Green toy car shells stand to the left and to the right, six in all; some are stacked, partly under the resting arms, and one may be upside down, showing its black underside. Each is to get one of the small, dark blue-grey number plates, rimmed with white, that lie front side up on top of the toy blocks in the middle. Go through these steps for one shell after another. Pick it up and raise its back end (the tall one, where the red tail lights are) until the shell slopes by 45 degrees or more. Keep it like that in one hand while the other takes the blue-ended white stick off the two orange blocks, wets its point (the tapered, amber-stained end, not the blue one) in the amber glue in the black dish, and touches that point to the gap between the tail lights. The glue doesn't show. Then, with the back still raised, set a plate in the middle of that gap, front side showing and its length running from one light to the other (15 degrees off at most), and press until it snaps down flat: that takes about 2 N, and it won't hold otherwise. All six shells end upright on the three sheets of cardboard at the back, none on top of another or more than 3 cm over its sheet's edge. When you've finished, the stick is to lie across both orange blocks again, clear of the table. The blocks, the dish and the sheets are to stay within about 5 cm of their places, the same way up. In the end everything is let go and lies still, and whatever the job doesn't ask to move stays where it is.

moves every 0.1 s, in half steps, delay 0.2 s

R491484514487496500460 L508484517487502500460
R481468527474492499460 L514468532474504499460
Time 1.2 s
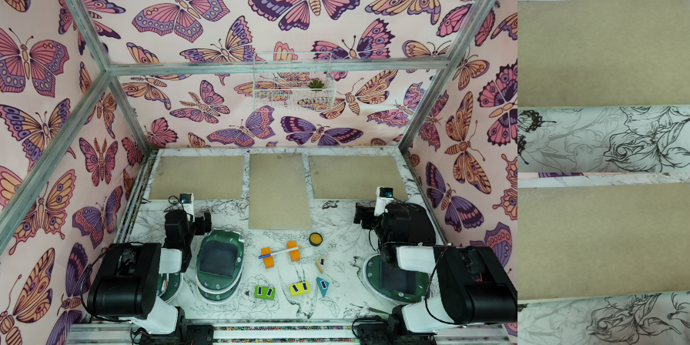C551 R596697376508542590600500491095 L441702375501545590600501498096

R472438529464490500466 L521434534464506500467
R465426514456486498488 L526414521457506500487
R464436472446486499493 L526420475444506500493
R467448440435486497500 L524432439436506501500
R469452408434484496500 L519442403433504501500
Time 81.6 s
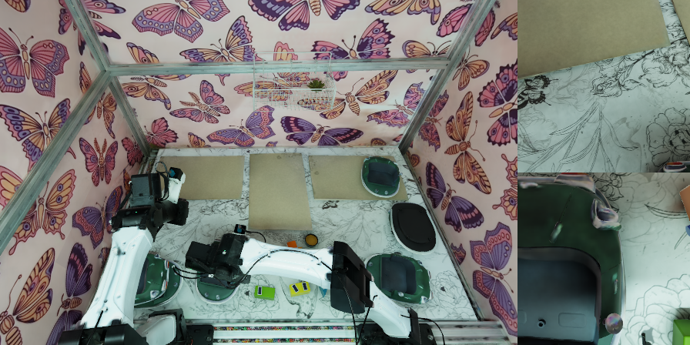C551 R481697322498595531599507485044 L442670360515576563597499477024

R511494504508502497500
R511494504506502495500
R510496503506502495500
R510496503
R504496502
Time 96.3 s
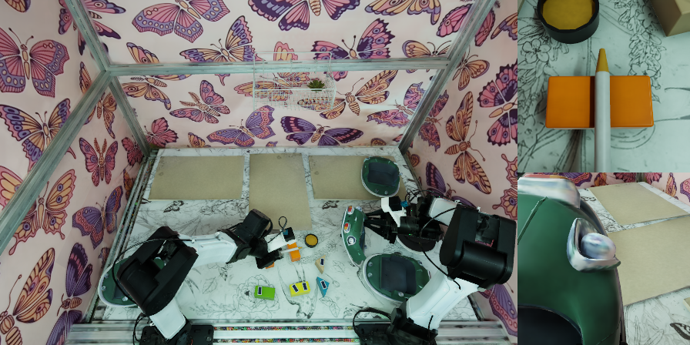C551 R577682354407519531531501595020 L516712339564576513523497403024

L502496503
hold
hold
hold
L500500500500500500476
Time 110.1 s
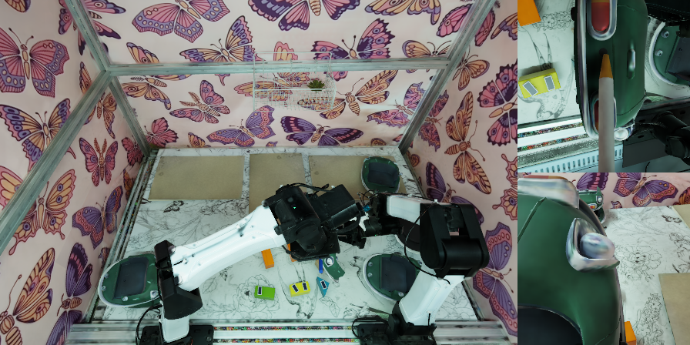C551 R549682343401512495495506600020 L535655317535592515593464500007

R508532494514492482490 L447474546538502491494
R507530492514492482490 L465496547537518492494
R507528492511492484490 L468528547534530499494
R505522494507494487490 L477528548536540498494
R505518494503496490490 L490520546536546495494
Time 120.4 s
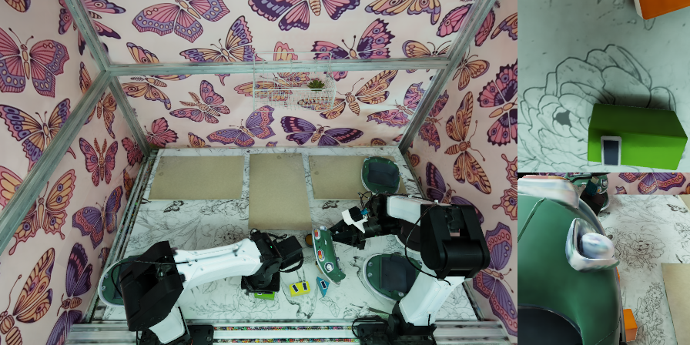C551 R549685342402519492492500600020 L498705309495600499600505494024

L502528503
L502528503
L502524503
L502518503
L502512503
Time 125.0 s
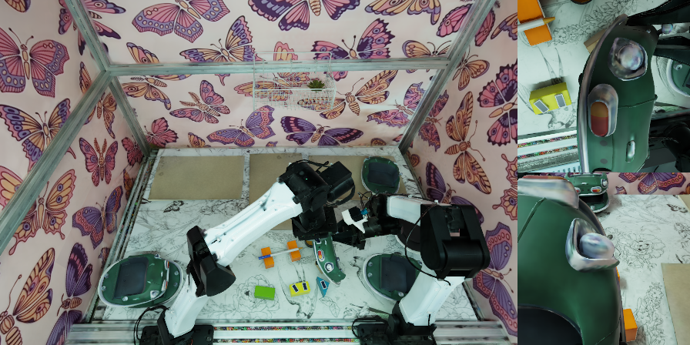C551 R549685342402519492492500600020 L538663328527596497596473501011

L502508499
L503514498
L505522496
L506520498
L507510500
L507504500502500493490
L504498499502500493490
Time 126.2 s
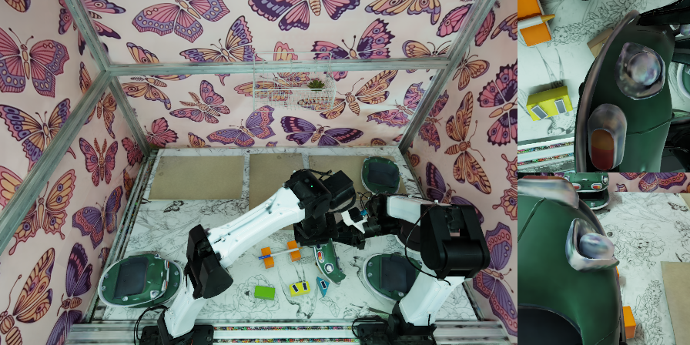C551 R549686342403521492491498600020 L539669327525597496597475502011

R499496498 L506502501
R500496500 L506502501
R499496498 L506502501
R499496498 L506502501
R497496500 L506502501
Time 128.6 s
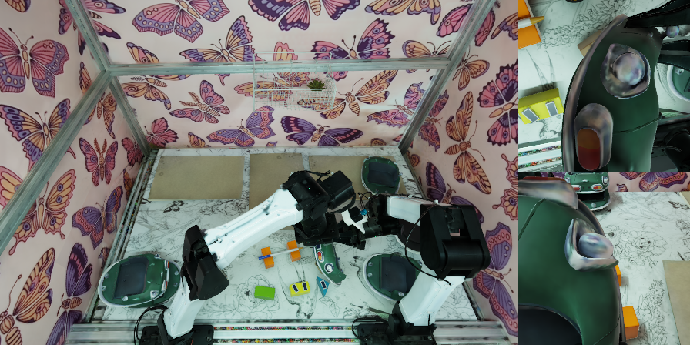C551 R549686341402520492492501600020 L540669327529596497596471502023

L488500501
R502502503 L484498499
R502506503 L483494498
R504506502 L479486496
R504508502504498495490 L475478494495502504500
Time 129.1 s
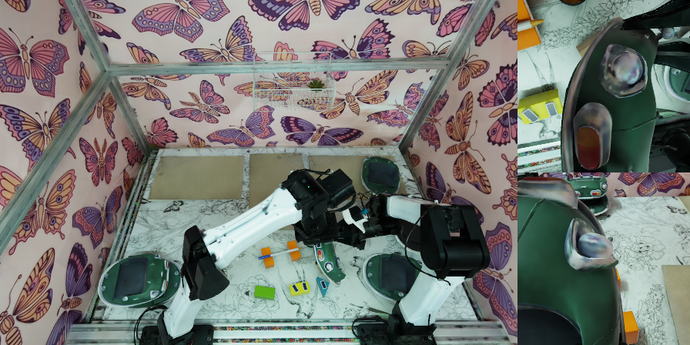C551 R549685342402518493493502600020 L540667327529596498596471501024

R503510500505498494490 L470460493496500501500
R503512500507496492490 L462442494496500498500
R504516499506496491490 L464450492
R506522498509494488490 L468462492
R505522496506494488490 L481480495
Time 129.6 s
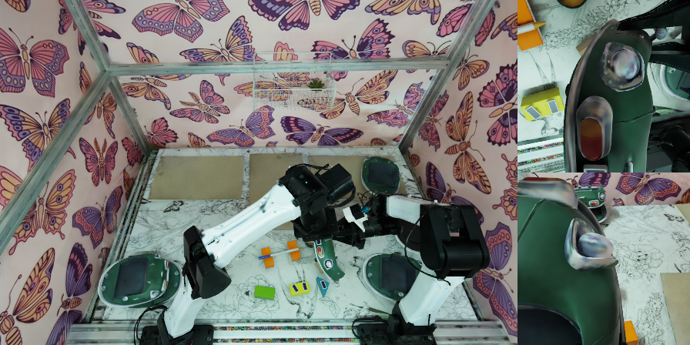C551 R548683342401514493494503600020 L538663327529596498596471501024

R505520496507496490490 L490480500
R503518498506496491490 L495478504501500492500
R503512498504498495490 L498478504501498492500
R500506497 L498478504504498492500
L500480503504498492500
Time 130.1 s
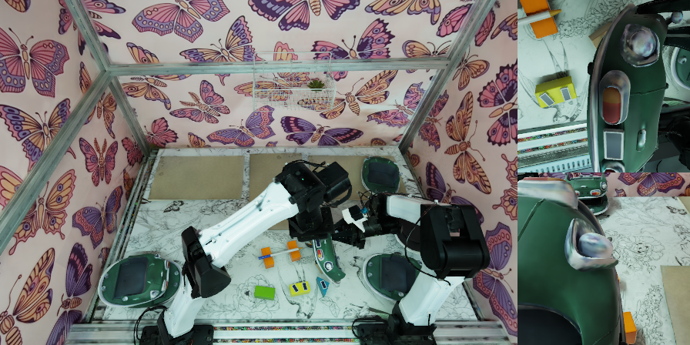C551 R549685342402519492492501600020 L536662326527596495596473501024

L500480500504500495500
L497484500
L500490500
hold
hold
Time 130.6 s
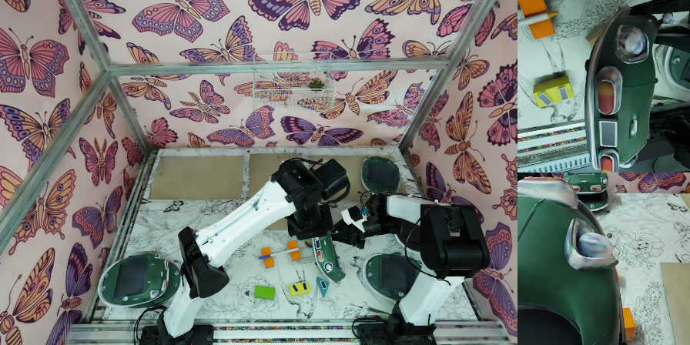C551 R549685342402520492492500600020 L535660327529596496596471501024

hold
hold
hold
hold
hold
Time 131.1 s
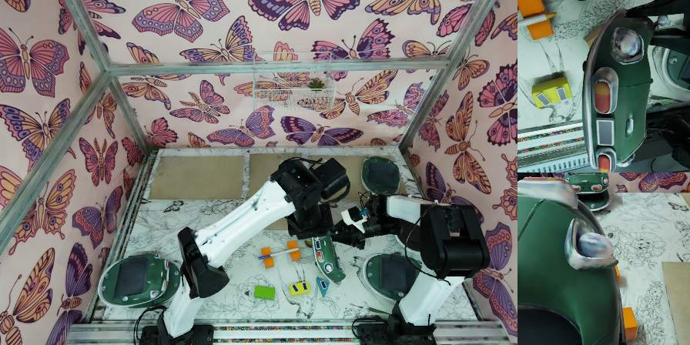C551 R549686342402520492492500600020 L535659327530595497595470501024

hold
R512502526494512495490 L480506523501490502520
R525506549487524487490 L461510545502482503520
R524504547490522487490 L462510542501482504511
R525504552491522482490 L456510551504478505500
R524510555488522481490 L453516554506476508500
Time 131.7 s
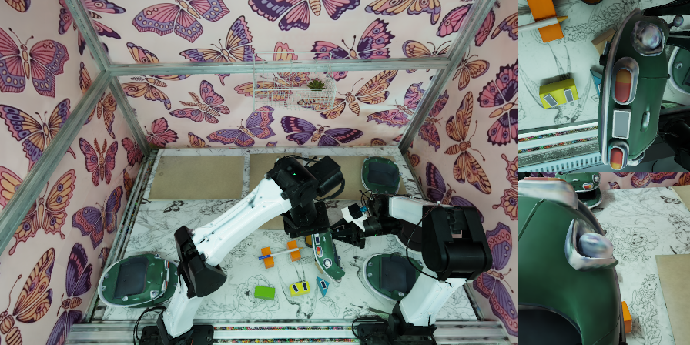C551 R551686345402522497498505600020 L532659329529596497596472506043

R528514559487526477490 L442520559506474511500
R530514565489528479490 L431520565506470511500
R531512567490528477490 L430518564506468511500
R532512568490528477490 L427520559506468511500
R527506558495522481490 L446516544506476508500
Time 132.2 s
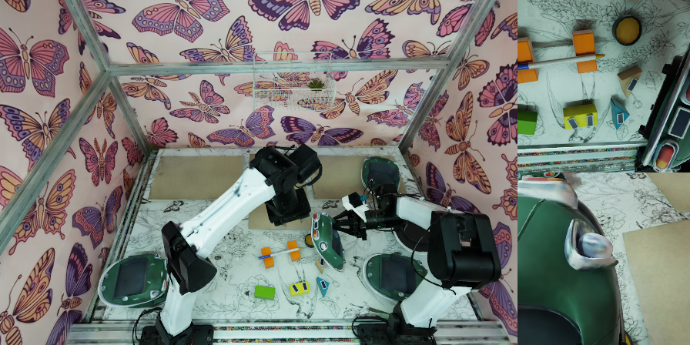C551 R555688354406532509515516598020 L519661341524597503595476521043

R527500562497522480490 L443518541504474509500
R530498568500524480490 L439518542506474511500
R533498576500526477490 L425520547504470512500
R528498567503522480490 L436518539506474511500
R530496568503522480490 L434518536506474511500
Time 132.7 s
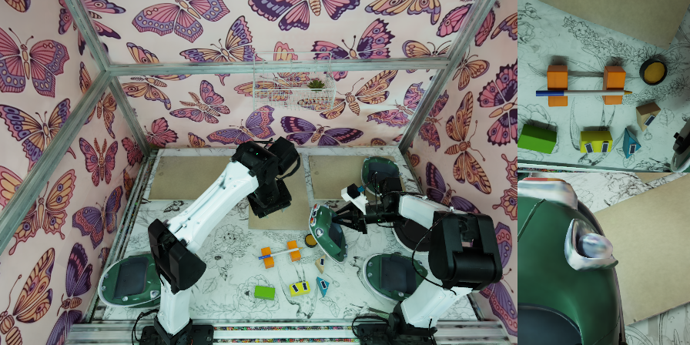C551 R559690361411543517529524592020 L507663350518598508591480536043

R532500571500524480490 L430520531504472512500
R535502579497526477490 L418522535504468512500
R531502570500522480490 L432518530503474510500
R532506568500524480490 L431520525504474512500
R534508570497526480490 L429520522504474512500
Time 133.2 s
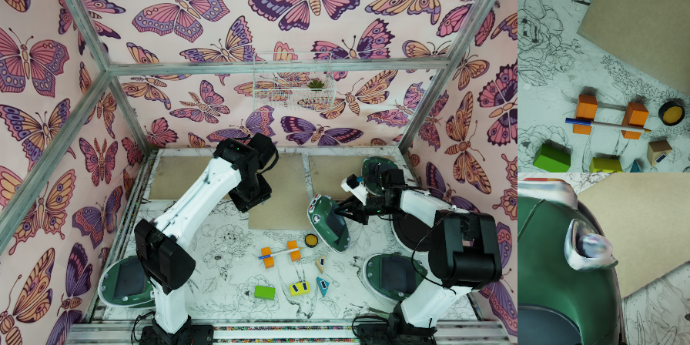C551 R562690368418552523541527587020 L495665355512599512585484549043

R538506579497528477490 L413524521503470513500
R533502573503522480490 L427518520501474512500
R532502571501522479490 L427520516503474513500
R532504571499524478490 L425522510503472513500
R536504580497526477490 L409526507501468514500
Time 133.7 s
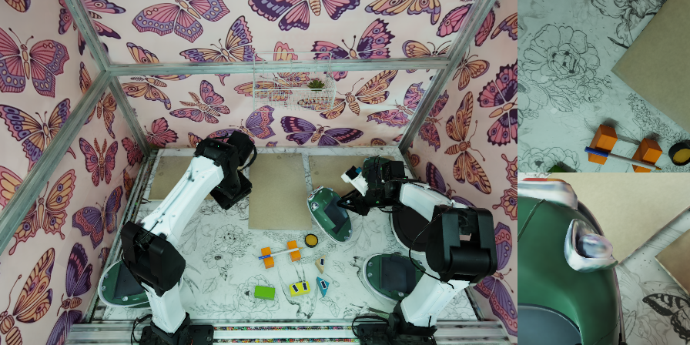C551 R567692376427561529555529578020 L481667360505599515577487562043

R532502568500522480490 L425520507501474512500
R533502566500522480490 L426520506503474513500
R531504567499522478490 L424524500501472514500
R533502576497526477490 L409528497499468516500
R527500568501520479490 L425522497500474513500
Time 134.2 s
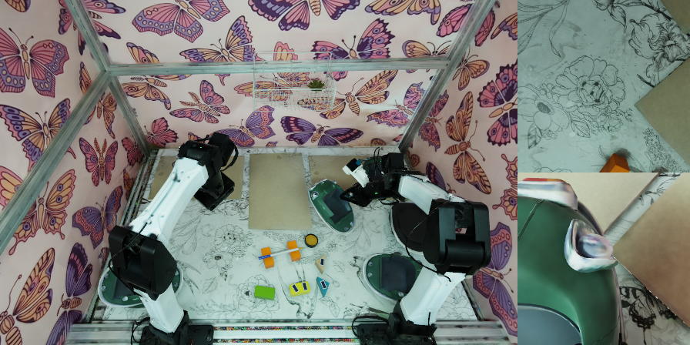C551 R572694385437570533568529568020 L467670361498599515567490574043

R530500565500522477490 L424520493501474514500
R531502567497522477490 L423522488501472514500
R536502576498526474490 L408526482499468516500
R531500567501520479490 L426522486498472514500
R531502564500522477490 L428522482498474514500
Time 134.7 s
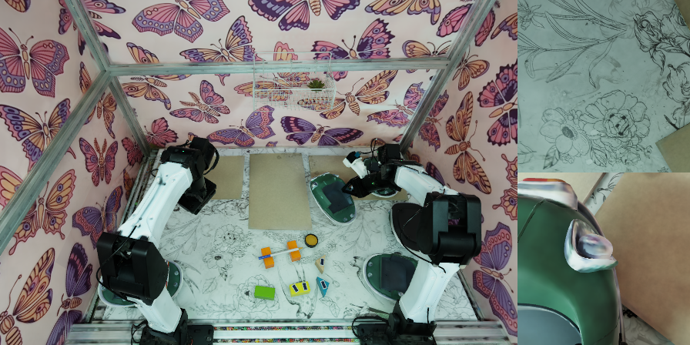C551 R576695393448579534578527556020 L452673359490599514554494584043

R534500567497522477490 L426526476497472515500
R536500576498526474490 L412530467495468516500
R530498565501520479490 L427522473497472515500
R533502560500522477490 L431522470497474515500
R536502563497522477490 L429524464497472515500
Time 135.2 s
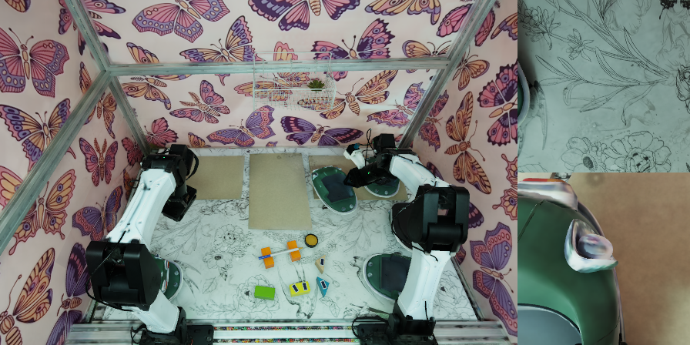C551 R580697402461586533587523543020 L438676355482598510538498592043

R538500576498526474490 L418528452495468516500
R531498564500520477490 L434522463497474515500
R530502555500520477490 L438522459497474515500
R531506554497520477490 L438526455495472516500
R533506566499522476490 L425530442493466518500
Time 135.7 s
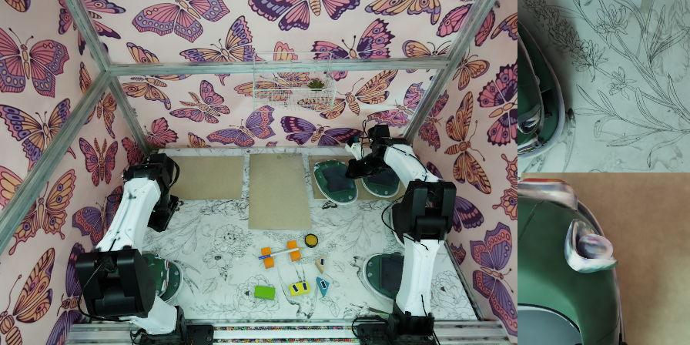C551 R584698410473591531594518531020 L425679348476597505522500598043

R530506555501516479490 L440524455494474515500
R524514545501512482490 L445522451494474515500
R519518538503508485490 L448524449494474515500
R517518545506506485490 L445526439491472514500
R514518545507504487490 L449524443491474514500
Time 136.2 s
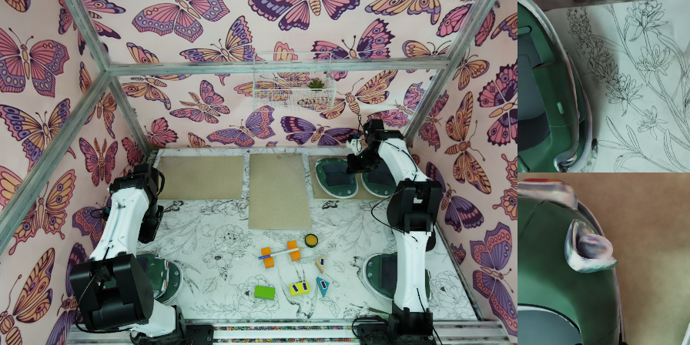C551 R587701417482595527597513520020 L414683339470595498504503600043

R512508539510502487490 L466516463494482512500
R512512536511502489490 L480512477494490509500
R510514533511500489490 L489510489495494506500
R511520537513500490490 L491510489495496506500
R511522537513500490490 L491510489495496506500
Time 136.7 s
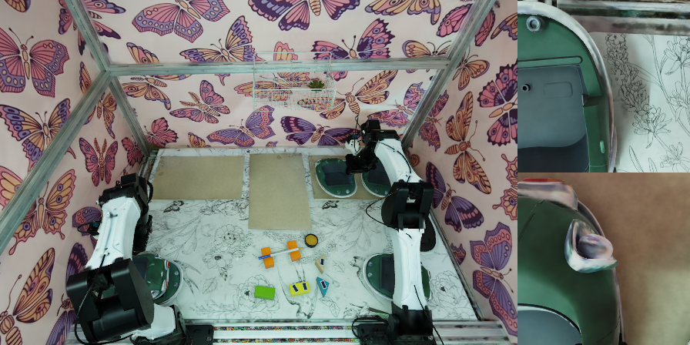C551 R588705419484595525598512518020 L409684334467594494494504600043

R510524536514500489490 L493510488494496505500
R510522536514500489490 L494510489494496505500
R510520536514500489490 L495506494
R511514537517500489490 L496506495
R510520533514500489490 L499504498
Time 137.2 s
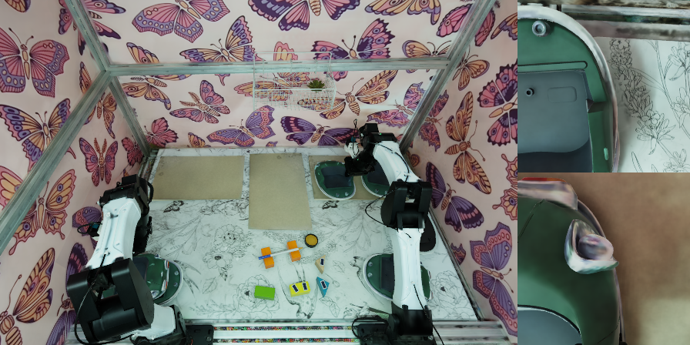C551 R588709419484596524598512518020 L408685333465593492492505600043

R510520530514500489490 L500504497
R510518530511500489490 L502504499
R511518527510500487490 L502504499
R512516526509500488490 L502504499
R512516526509500488490
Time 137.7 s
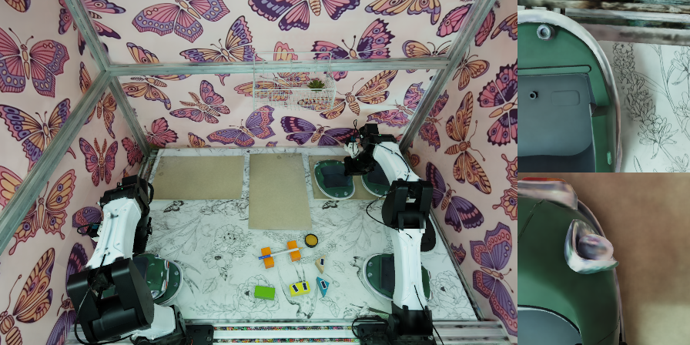C551 R588709420483595527598512518020 L407685332464593491491506599043

R512516526509500488490
R512516526509500488490
R511516521508500491490
R511516514504500492490
R509514506
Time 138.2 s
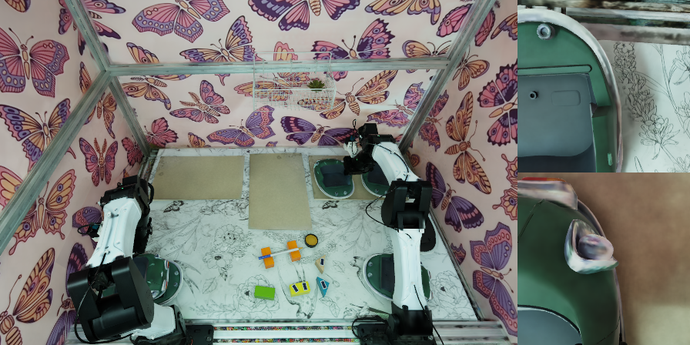C551 R588709423486594531598509518020 L407686332464593491491506599043

R509514498
R508512494
R507512492
R507512492
R507512492
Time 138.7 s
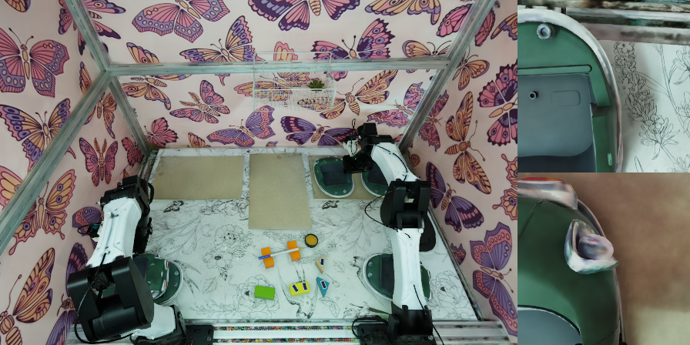C551 R588710425487594533598507519020 L407686332464593491491506599043

R507512492
R504510492
R504510492
R504510492
R504510492
R504510492
R504510492
R504510492
R502510493
R502510493
R502510493
R502504493
R502500493
R502500493496500498519
R504502492497500500519
R502500493497500500517
R491490494499498506500
R489490496499498506500
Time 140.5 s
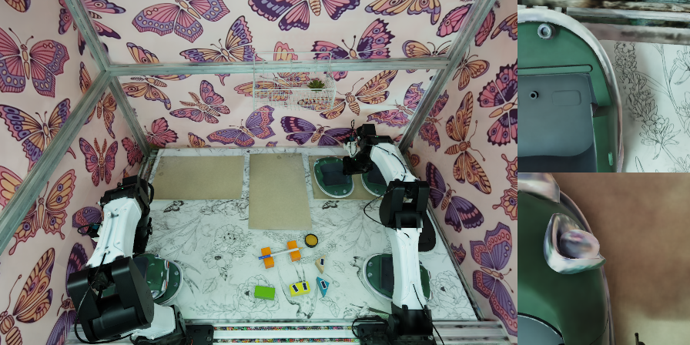C551 R589711424490594531598504518037 L407686332464593491491507599043

R491490494499498506500
R491470494499498506500 L496520498501500504500
R491452494499498506500 L492538493500498510500
R491436492500498507500 L486548495501498512500
R489424489503498508500 L479538506507498515500
R487418487504496509500 L477526515511498517500
R486410495510496510500 L475520517509498516500
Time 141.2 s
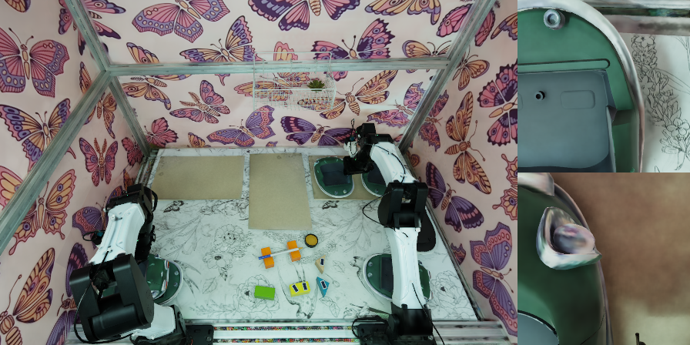C551 R590711423492596528598503517037 L408693329464592487491511599043

R484404499513496510500 L477514515509498511500
R484406502516496511500 L478510514507498510500
R484402505519496511500 L481510512507498510500
R483396508521496511500 L483510511504500509500
R483390508523496513500 L483510508503500508500
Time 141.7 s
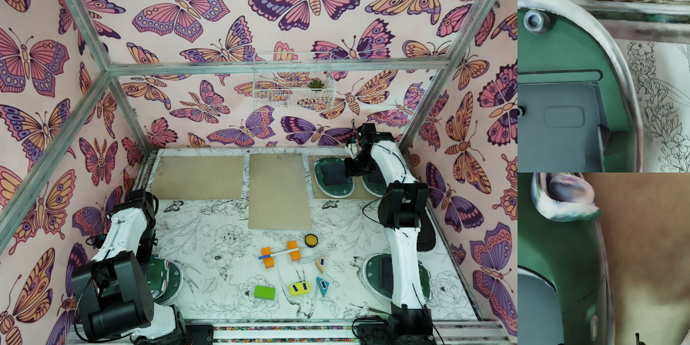C551 R591710419494597522598502517037 L406698329461592489490508599043

R483384508523496513500 L482510509503500508500
R483386511523496513500 L483504508503500508500
R484392512523498513500 L486500508503502508500
R484396515524498512500 L487496510503502508500
R485394519525498513500 L488496507503502508500
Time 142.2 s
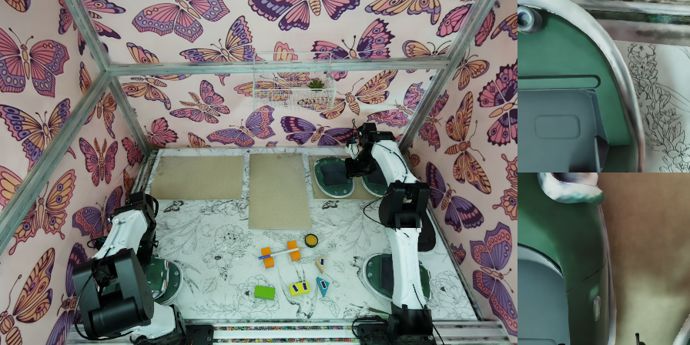C551 R591709417494598520598503518037 L406700329461591489489508599043

R485394519525498513500 L488496507502502506500
R485396519525498513500 L488496507502502506500
R485400519525498513500 L489494506502502506500
R485414517521498511500 L492496503
R488444514516498508500 L495496504
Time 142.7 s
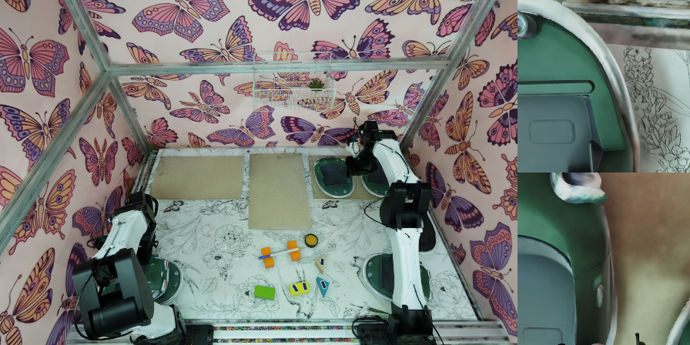C551 R591705418492597523598504518037 L405700330460591490490507599043

R492476509508498504500
R497504502
R499514498
R500514500
R500514497
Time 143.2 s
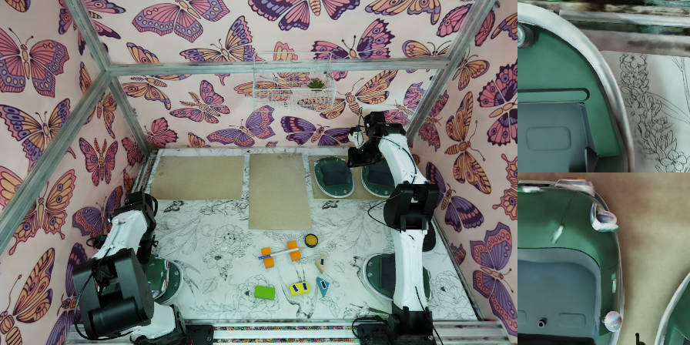C551 R589694420488594532598506519037 L404700330458590490490506599043

R500512497
R500512497
R500510497
R500510497
R500510497
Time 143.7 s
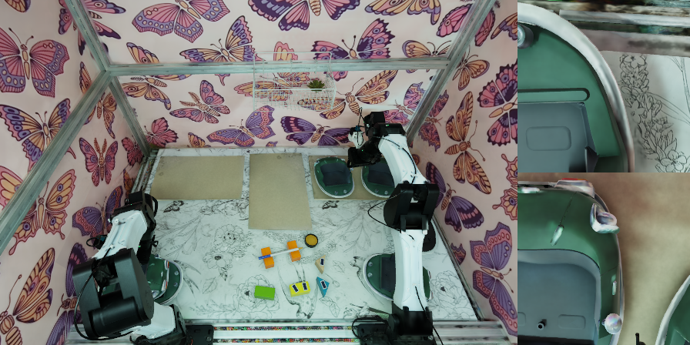C551 R589695420488594532598506519037 L404700330458590490490506599043

R502506499
R502506499
R502506499
R502504499
hold
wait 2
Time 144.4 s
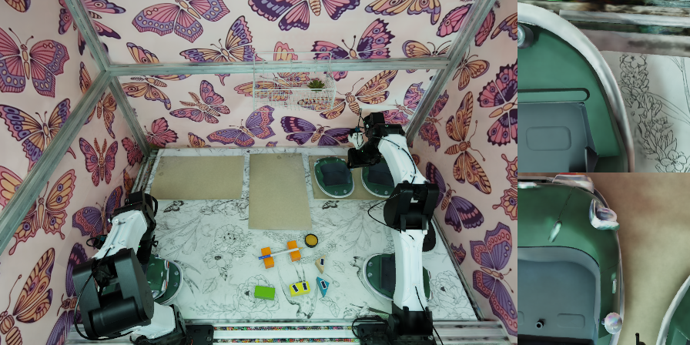C551 R589695419488594531598506519037 L404700330458590490490506599043

L500498500500498500460
L500498500500498500460
L500500500500500500478
L500498500500500500481
L500500500500500500480
L502500499500500500480
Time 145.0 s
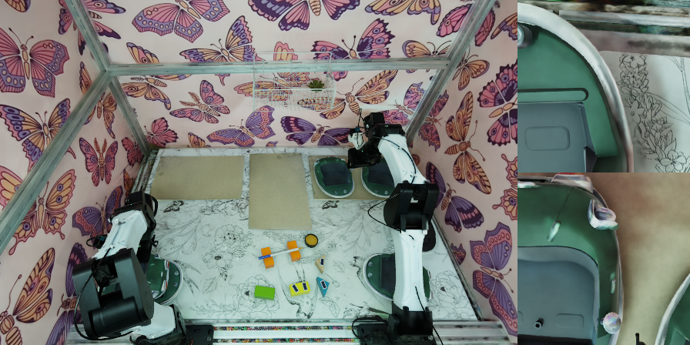C551 R589695419488594531598506519037 L404700330458590490490506599021

R481500479498488497487 L502474499
R464498460498476494487 L502448499
R448492439497464492492 L515434506500502493490
R434458440507458492500 L532434508500502487490
R444436467515464493500 L536456500496502485490
R449438466515464493500 L558476501493506475490
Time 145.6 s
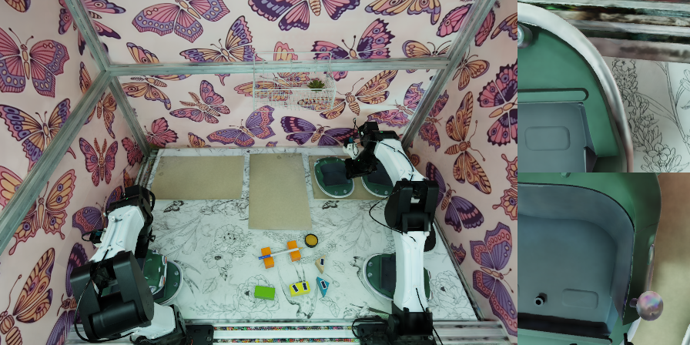C551 R585703411488597520596506529025 L403693332459591492490504599021

R451452459512462493500 L579488508492508466490
R459470453505466494500 L575492513494508466490
R450468448505464494500 L582496518494508462490
R444464447507460492500 L589500517491508459490
R454464450505466494500 L582500515492506463490
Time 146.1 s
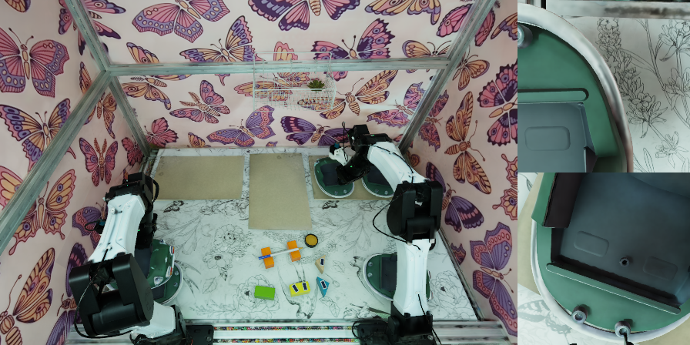C551 R575698402486597519586502550025 L413686336471595494495505600021

R450460448505464494500 L587498519492508460490
R449464443505462494500 L591496516493506458490
R459470446502466493500 L582496515491506462490
R452470441502464493500 L588498516492506460490
R451470437502462493500 L595500515492508456490
